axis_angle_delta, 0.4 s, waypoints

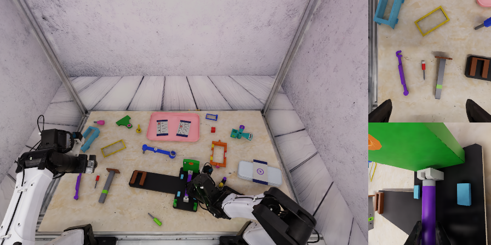R 236 -90 36, 59 47 -65, -13 -74 -66, 15. L 249 334 212, 45 0 -89, 0 -100 -1, 90. Camera -133 -67 892, 66 0 -75, 0 -100 0

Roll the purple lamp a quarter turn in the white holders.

right position: -1.4 -1.7 -1.8; rotation: -0.96 0.28 0.05 25.1; gripper: 0.0
left position: 0.0 0.0 0.0; rotation: -0.05 0.45 0.89 0.1
